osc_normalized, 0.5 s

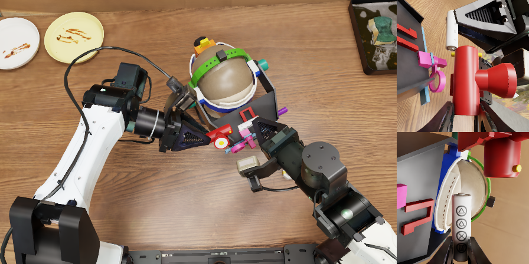R 279 -83 230, 82 49 -30, 14 33 93, 13. L 255 34 229, -18 -93 -33, -76 -8 65, 22. Camera 36 34 888, 33 1 -94, -3 -100 -3

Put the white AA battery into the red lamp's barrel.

[-0.006, 0.035, 0.019, 0.003, 0.000, -0.001, 1.00, 0.000, 0.000, 0.000, 0.000, 0.000, 0.000, 1.00]
